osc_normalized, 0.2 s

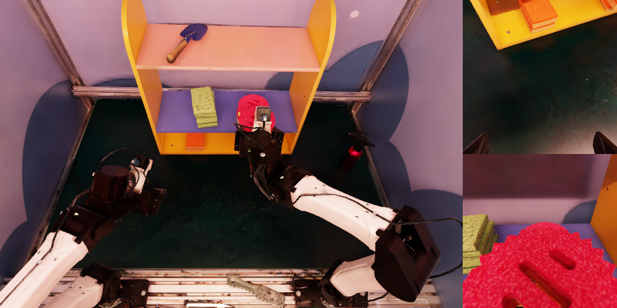R 388 -95 271, 97 0 -24, 0 -100 -1, 84. L 251 210 165, 69 -26 -68, -36 -93 0, 86. Camera -104 -4 857, 57 -2 -82, 0 -100 3

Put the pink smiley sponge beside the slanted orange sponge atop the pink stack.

[0.122, 0.020, 0.001, 0.014, -0.014, 0.013, -0.44, 0.000, -0.123, -0.007, -0.015, -0.027, -0.173, -0.50]
